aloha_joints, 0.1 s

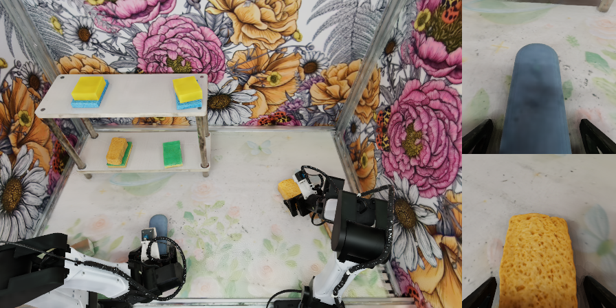R joints -16 100 38 9 -31 -34, 375 -326 21, 65 35 -68, 48 -88 1, 93. L joints -73 85 18 -6 -56 -70, 189 154 20, 84 8 -54, 10 -99 1, 93. Camera -139 -68 880, 64 -2 -77, -1 -100 1
[-1.275, 1.489, 0.319, -0.106, -0.973, -1.229, 0.99, -0.287, 1.744, 0.659, 0.165, -0.545, -0.599, 0.99]

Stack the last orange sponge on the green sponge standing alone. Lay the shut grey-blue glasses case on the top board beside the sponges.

[-1.275, 1.489, 0.319, -0.106, -0.972, -1.228, 0.95, -0.287, 1.744, 0.659, 0.165, -0.544, -0.599, 0.96]
